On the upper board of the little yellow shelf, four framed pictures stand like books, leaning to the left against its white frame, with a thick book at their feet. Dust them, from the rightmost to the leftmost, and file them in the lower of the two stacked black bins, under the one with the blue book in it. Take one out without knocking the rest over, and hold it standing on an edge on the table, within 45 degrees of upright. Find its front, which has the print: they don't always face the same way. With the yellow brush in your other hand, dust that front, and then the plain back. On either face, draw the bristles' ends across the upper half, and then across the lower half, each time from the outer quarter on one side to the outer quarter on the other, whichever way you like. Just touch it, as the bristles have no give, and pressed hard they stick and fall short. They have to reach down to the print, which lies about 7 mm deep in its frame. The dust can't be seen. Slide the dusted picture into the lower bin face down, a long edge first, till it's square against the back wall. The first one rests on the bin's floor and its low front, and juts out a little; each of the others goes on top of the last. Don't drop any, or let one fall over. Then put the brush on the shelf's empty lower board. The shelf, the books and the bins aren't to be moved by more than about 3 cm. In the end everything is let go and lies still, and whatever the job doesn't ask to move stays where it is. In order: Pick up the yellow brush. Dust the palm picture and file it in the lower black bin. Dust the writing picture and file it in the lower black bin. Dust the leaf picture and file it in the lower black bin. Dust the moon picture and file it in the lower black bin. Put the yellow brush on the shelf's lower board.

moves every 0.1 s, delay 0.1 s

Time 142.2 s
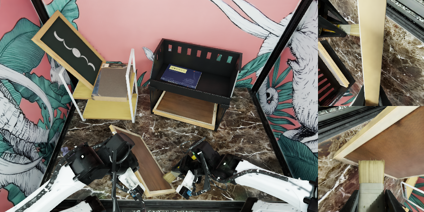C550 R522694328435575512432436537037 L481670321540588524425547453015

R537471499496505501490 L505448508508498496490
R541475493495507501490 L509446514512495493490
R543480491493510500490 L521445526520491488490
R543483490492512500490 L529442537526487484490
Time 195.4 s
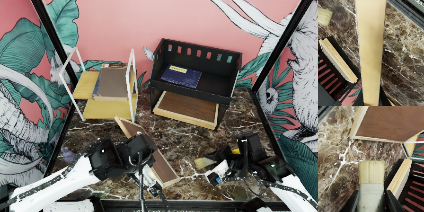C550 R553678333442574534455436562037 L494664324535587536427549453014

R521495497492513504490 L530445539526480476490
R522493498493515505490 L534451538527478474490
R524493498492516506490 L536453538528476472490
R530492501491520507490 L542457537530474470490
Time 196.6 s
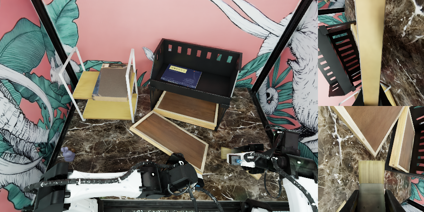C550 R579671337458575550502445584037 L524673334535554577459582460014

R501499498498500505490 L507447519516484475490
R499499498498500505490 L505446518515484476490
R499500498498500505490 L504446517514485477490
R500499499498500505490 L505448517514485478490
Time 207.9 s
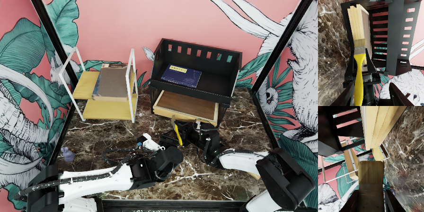C550 R520682377432524570494592462037 L514662350528533590517406529053

R487468512512502506490 L494507488501501498500
R489469511512502505490 L495508490
R491469510511502505490 L497508492
R493469510511502505490 L499508494
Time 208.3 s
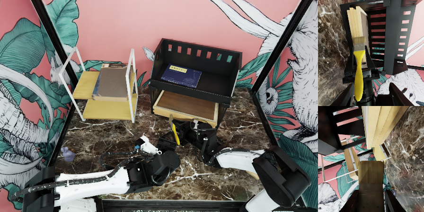C550 R518681378432523570494593463037 L513662348528529591514405527053

R494469509511502505490 L500510494499503502500
R494470509510501505490 L500511494498503502500
R494470508510501505490 L500511494498503502500
R495473507509501505490 L501509495498503502500
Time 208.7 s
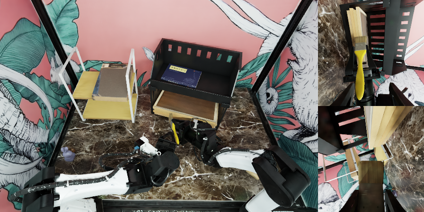C550 R517679379433521571493594465037 L512662348528529592513404526053

R497481504507501503490 L501506496498502502500
R499490502505501501490 L501505497
R500497501 L501504498
L501503499
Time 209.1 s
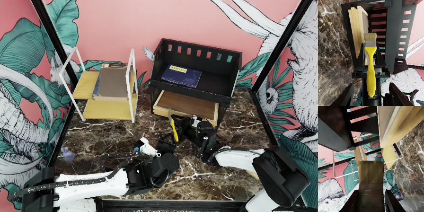C550 R516674380433513573489595472037 L512663347528530591514405527053

L500502500
R500502500
hold
hold
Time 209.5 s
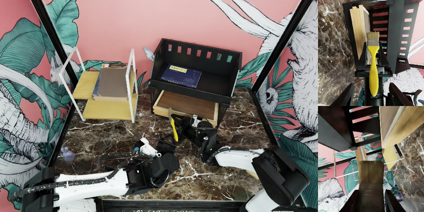C550 R516673380433513573489596473037 L512664347529531591516405528053

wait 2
L508494508502498496500
L516490515503496493500
L524493519503498494500
L527495522503499495500
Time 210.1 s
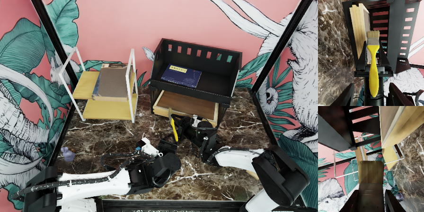C550 R516673380433513573489596473037 L515664348529531591515405528053

L521496519502500496500
L518496515502501497500
L513495511502501498479
L510495508502500499479
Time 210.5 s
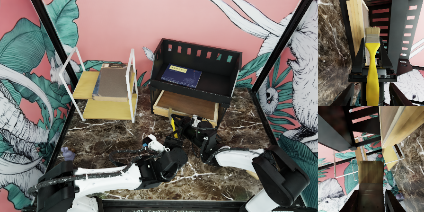C550 R516674380433513573489596473037 L520666352528530591513405528049

L507495506502500499460
L506494506502500498467
L505495505502500499483
L505495505502500499483
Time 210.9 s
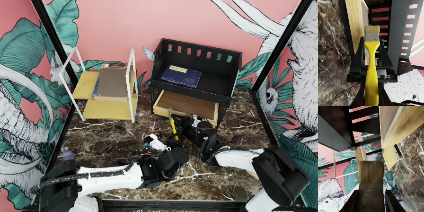C550 R516674380433513573489596473037 L521666353529530591513405528018

L505495505502500499483
R500501499499500500528 L505495505
R499501499499499500528 L504495504
R498501498499499500525 L502495503
L500495500
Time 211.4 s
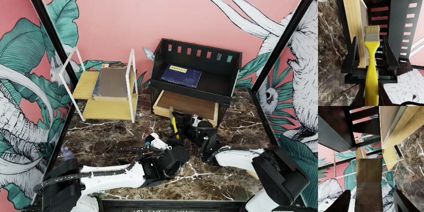C550 R516674381433513574489596474064 L522666354529529591514404526018

L499497499
L499498499
R506500496 L494498499
R513499493 L490497499
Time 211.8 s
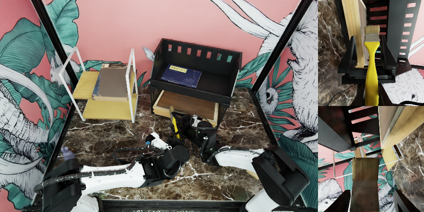C550 R516674381433513573489596473064 L522665354529529591513404526018

R522498486 L480496498
R530498478 L470497497
R534499475499500499500 L462502496499499503490
R534501475498499498500 L460508496499498507490
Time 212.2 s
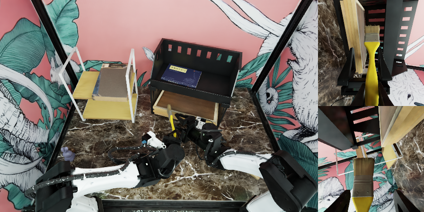C550 R521672376433513573489596473064 L517662355529527592510404525018

R532502476496498497500 L460517495498498512490
R531505475495498495500 L459525495497497517490
R530509474494497493500 L458529496496496521490
R529513474493497492500 L457530496496495523490
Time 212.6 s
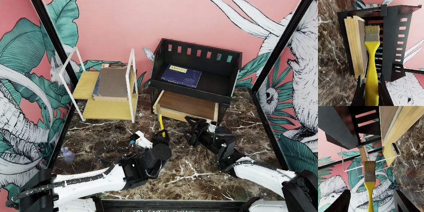C550 R530668370432513573489595472064 L506662354525527593514404525018

R528517475491496491500 L454532498497493525490
R527520474490496491500 L451534499497492527490
R525522474489496490500 L450535500497491529490
R524523473489496490500 L451534501497491530490
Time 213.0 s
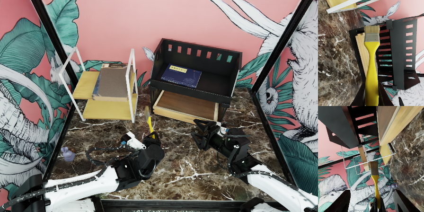C550 R539666364432518571493595469064 L495667355515533593530409527018

R522523474489495491500 L451534503496491531490
R521522476489496491500 L451534505496491532490
R518520478490496492500 L452533508496492532490
R515516479491496493500 L454534510495493533490
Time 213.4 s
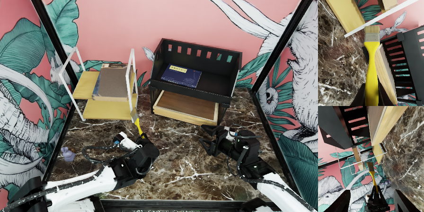C550 R546668358432528568500592461064 L483675357499536593548419532018

R510510485494496495500 L457532514495493532490
R505505490497497497500 L461530517494494532490
R502504494498497498500 L463528520494495531490
R501502497 L465526521495495530490
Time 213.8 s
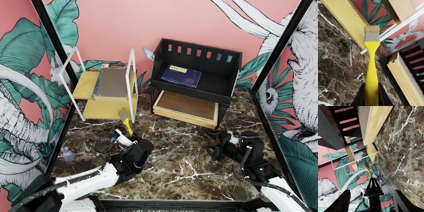C550 R549671354432535565504589455064 L472683364482538591566437540018

R501500498 L466525523495496528490
R502499499 L468523524495497527490
R502499500 L469520526495497526490
L471519526495498525490
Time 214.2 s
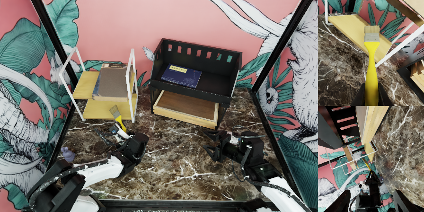C550 R550672353432536563505589455064 L462690373468537587578458547018

L473518527495499524490
L475515528496500522490
L479511528498501519490
L484507526499502516490
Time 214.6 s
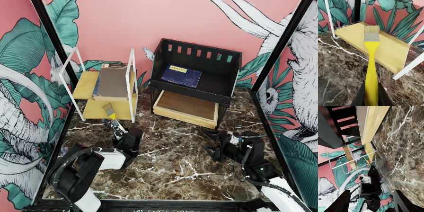C550 R550671353431536563506589455064 L452697381456534583584481552018

L490503521500503512490
L492501517501503509490
L494502514501502507490
L494504512500501506490
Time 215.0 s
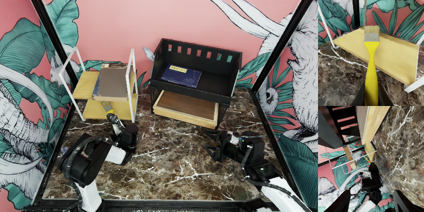C550 R550671353431536563506589455064 L448699388453529583586493551018

L495505510500501506490
L496504507500501504490
L496504505500501503490
L496505505500501503490
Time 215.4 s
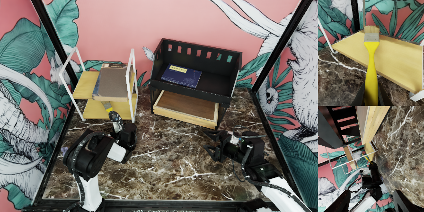C550 R550671353431536563506589455064 L446700391452527584586498550018

L496506506500501503490
L496507506499501503490
L497505503
L499503501
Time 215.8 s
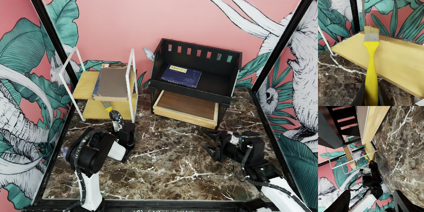C550 R550671353431536563506589455064 L444701393452525584587501550018

L500503500
L500504499
L500504499
L500505499
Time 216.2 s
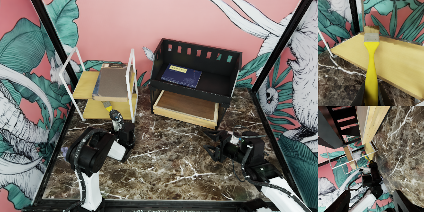C550 R550671353431536563506589455064 L444701394452525584587501549018

L500505498
L499503498
L499502498
L500501498
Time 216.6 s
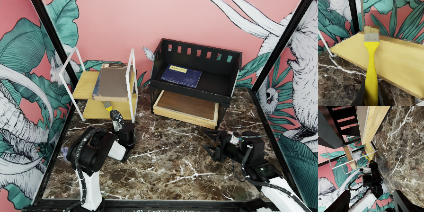C550 R550671353431536563506589455064 L444702394452525584587501549018

L500501498
L499501498
L499501498
L500501498
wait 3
L497499508502500501490
L493499516504501501490
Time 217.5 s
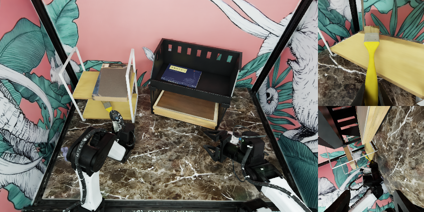C550 R550671353431536563506589455064 L444702394452525584587501549018

L488502525503501501490
L486504533
L486502537500502501490
L487503537499503502490
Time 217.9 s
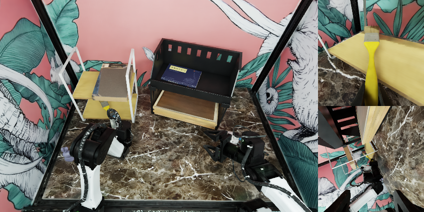C550 R550671353431536563506589455064 L439705399451524583586501551018

L487507534496503501490
L488513530493503501490
L492513524490503497490
L494510519488502493490
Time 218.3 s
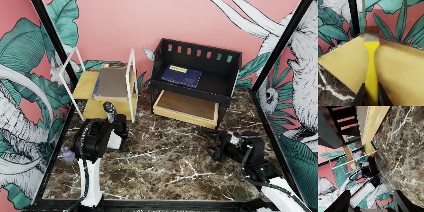C550 R550671353431536563506589455064 L434706409451525583586500551018

L498510512485502491490
L500510507483501489490
L501508502486501492525
L502506499489501495525
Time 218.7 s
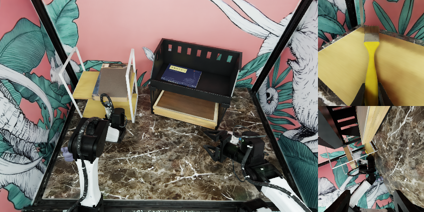C550 R550671353431536563506589455064 L432708414453538580586499551019

L501506497492501497521
L500506496493501499500
L500506496494501499500
L500506496494501500500
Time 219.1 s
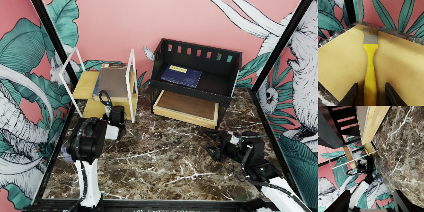C550 R550671353431536563506589455064 L432708414455542579586498550041

L501502496499501503500
L501498496505500507500
L505495489510500509500
L508493483513500511500
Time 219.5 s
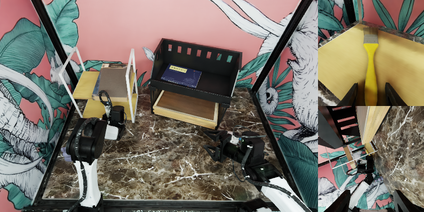C550 R550671353431536563506589455064 L432708413455541579587499550041

L514491477513499510500
L518489474512499508500
L519488471510498506500
L518487469507498504500
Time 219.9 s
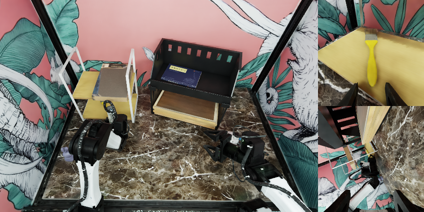C550 R550671353431536563506589455064 L437708406453531583587501549041

L512487477505498503500
L510485479505498502500
L508482482506497501500
L508482481506497501500
